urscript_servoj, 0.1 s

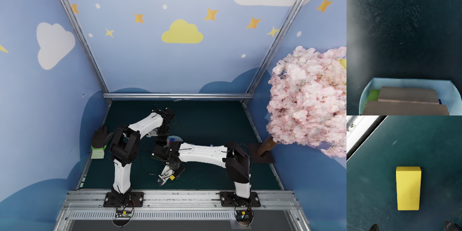R joints 71 111 89 -65 1 -67, 126 44 76, 1 0 -100, 68 73 0, 54. L joints -31 113 89 -66 1 -112, 316 108 78, -1 -1 -100, 99 -16 -1, 74. Camera -135 56 869, 64 -1 -77, 0 -100 1
servoj([1.2350, 1.9393, 1.5521, -1.1375, 0.0197, -1.1736]) # right
rq_move(111) # right
servoj([-0.5433, 1.9797, 1.5590, -1.1447, 0.0151, -1.9633]) # left
rq_move(59) # left

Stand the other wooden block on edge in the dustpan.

servoj([1.2308, 1.9520, 1.4813, -1.0507, 0.0143, -1.1775]) # right
rq_move(108) # right
servoj([-0.5406, 1.9829, 1.5436, -1.1323, 0.0147, -1.9667]) # left
rq_move(87) # left
